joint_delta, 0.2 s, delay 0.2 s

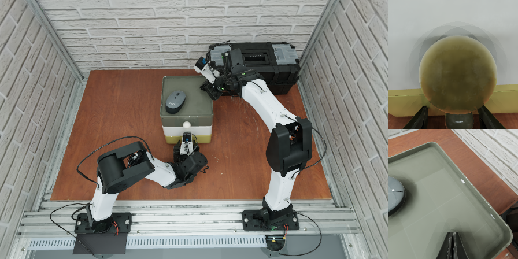R joints 19 108 98 -37 -26 -28, 458 -73 222, 44 61 -66, 83 -56 4, 0. L joints -63 119 48 32 -58 -31, 310 1 35, 94 0 -34, -2 -100 -6, 58. Camera -141 -39 908, 51 1 -86, -1 -100 -2

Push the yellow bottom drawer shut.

R505528638358484499500 L465404515276507364533
